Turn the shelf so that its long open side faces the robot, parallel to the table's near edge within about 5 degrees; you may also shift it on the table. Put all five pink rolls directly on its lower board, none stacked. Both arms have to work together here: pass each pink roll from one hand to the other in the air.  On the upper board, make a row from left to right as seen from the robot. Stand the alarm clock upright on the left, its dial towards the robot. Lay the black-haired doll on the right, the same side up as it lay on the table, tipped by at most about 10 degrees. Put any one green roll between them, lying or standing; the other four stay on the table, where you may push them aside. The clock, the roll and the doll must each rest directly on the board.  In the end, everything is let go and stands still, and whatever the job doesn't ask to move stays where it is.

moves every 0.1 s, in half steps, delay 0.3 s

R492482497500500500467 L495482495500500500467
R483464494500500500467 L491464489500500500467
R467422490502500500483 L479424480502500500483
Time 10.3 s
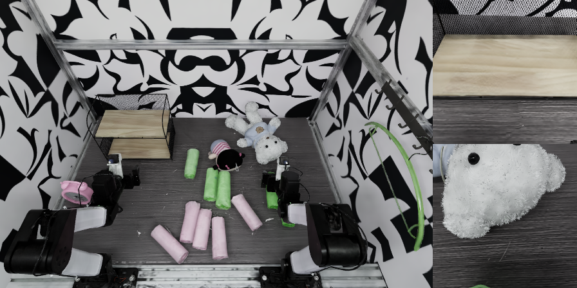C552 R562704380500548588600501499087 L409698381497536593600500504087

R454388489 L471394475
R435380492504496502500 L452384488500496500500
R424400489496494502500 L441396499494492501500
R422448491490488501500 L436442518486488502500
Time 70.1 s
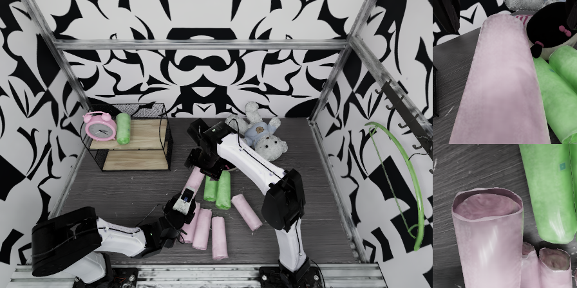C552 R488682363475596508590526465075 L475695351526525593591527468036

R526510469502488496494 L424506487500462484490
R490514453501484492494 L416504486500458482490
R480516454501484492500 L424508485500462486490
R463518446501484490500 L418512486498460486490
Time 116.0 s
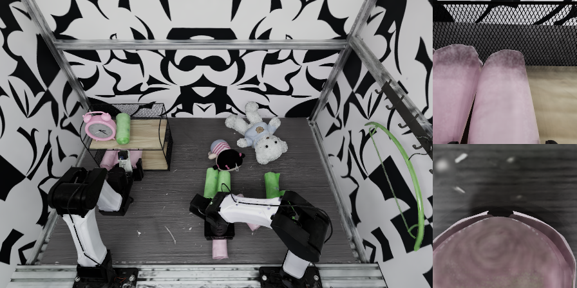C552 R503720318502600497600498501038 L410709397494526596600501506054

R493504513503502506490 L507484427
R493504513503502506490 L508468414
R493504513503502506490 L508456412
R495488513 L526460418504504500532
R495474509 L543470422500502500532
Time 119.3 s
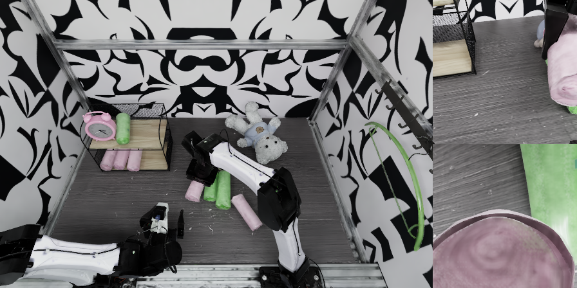C552 R483694361479598507593522470038 L460687332510524596599507488086

R486478502499504508490 L521518493503520524500
R488480501499502508490 L517518494500518520500
R488480501499502508490 L509520495500514518500
R488480501499502508490 L507520495500512518500
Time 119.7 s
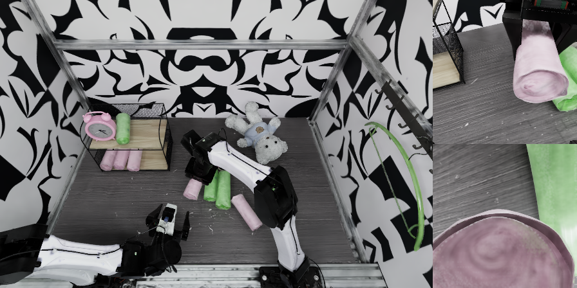C552 R482696363478597507592523468038 L465687332517523596596516479086

R488480501499502508490 L505522495500512518500
R488480501501502508490 L508524497500512518500
R488480501501502506490 L504524498500510516500
R488480501501502506490 L498522498500508514500
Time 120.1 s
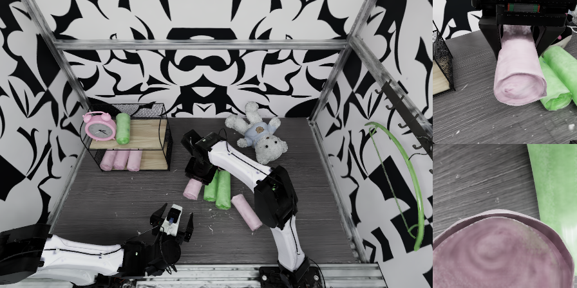C552 R482696363478597507592523468037 L469687331523522595594520473086

R488480499499502506490 L492522497499504512500
R488480499499502506490 L490522497499502510500
R488480499499502506490 L488520497499502510500
R490484497499502506490 L488522497499502510500
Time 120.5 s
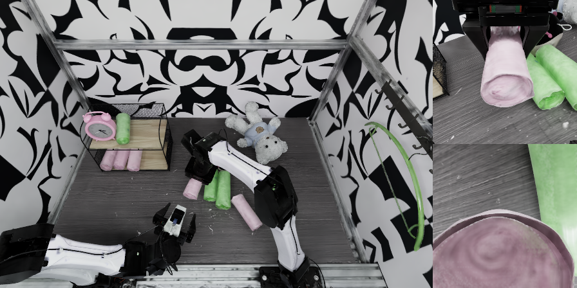C552 R481695363478597507592523468037 L471687331526522594592523469086

R490484497499502506490 L488522497499502510500
R490484497499502506490 L488522497499500510500
R490484497499502506490 L488520497497500510500
R490484497499502506490 L486522498497500510500
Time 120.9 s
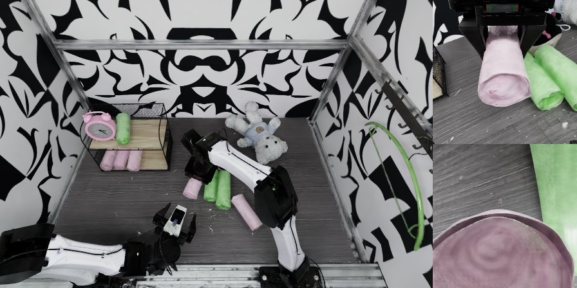C552 R481695364477597507592524468037 L471687331527522594592523468086

R490484497499502506490 L486520498497500510500
R492484497 L488520497499500510500
R492486499 L488520497499500510500
R496488498 L488518497499500508500
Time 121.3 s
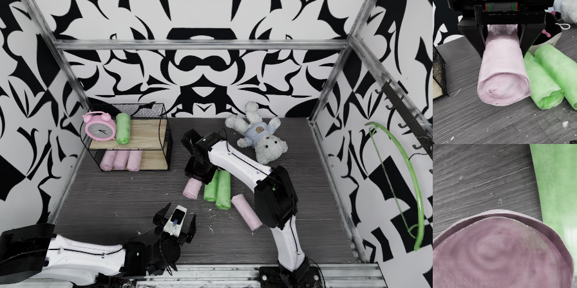C552 R481695364477597507591524467037 L471687331527522594592524468086

R498490498 L488518497499500508500
R498490498 L488518497499500508500
R498490498 L488518497499500508500
R498490498 L488518497499500508500
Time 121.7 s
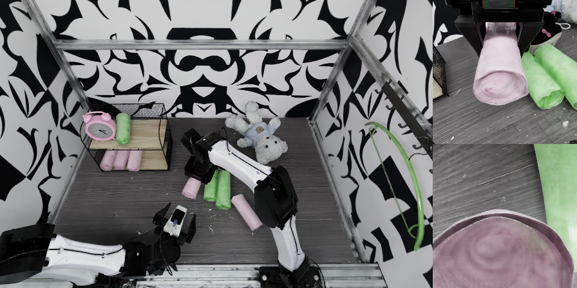C552 R480694363476597507591525466037 L471688331527522594592524468086

R498490498 L488518497499500508500
R498490498 L488518497499500508500
R498490500 L492514499499500506500
R498492500 L494508499
R500494498 L496506498
R502496496 L496506498
R502496498 L496506498
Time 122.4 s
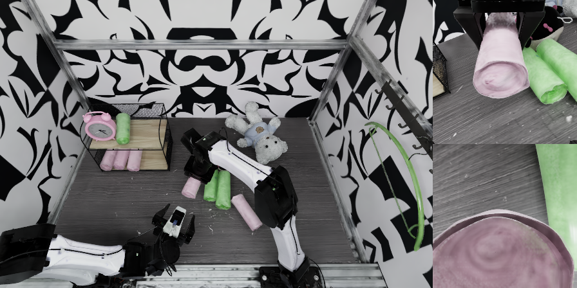C552 R480694364475597507591526466037 L470689331526523594591526468086

R502496498 L496506498
R502496498 L502504516
R502496496 L510502535
R502496496 L521500560
R502496496 L535494572
R502496498 L541484555501508494500
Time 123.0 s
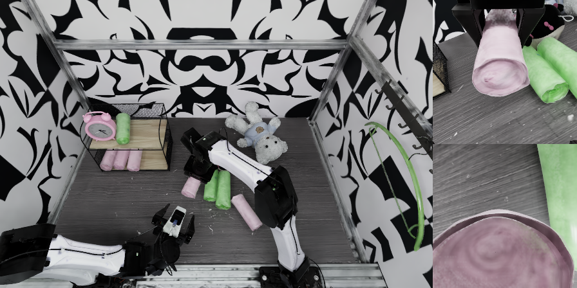C552 R480694364475597508591526466037 L470690332525524594591527469086

R502496498 L553468558503510490500
R502496498 L558464565505510487500
R502496498 L549468559505508489500
R502496498 L544472551505508491500
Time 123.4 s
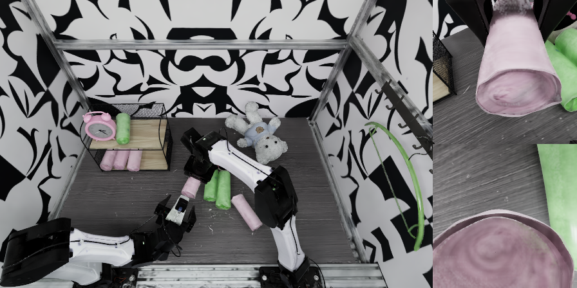C552 R480694364475597508591526466037 L470693342521527594590531471086

R502496498 L542472545505508491500
R500496498 L537474536505506491460
R500496498 L529474523505506491460
L523476509505506491460
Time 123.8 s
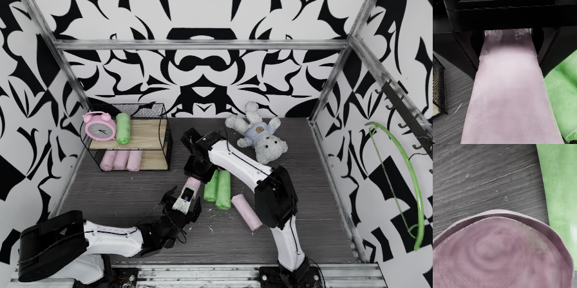C552 R480694364475597507591526466037 L474692351523527594590530469086

L517476508505504491460
L517476508505504491460
L517476508505502491461
L517476508505502491461
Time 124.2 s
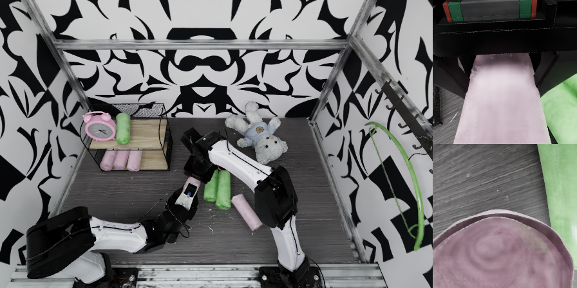C552 R480694364475596507590526466037 L476692353524527593590530468041

L517476508505502491461
L517476508505502491490
L517476508505502491490
L517476508505502491490
L515478508503502492490
R500500500500500500539 L513480507503502492490
R496504498500498500539 L509482505503502494490
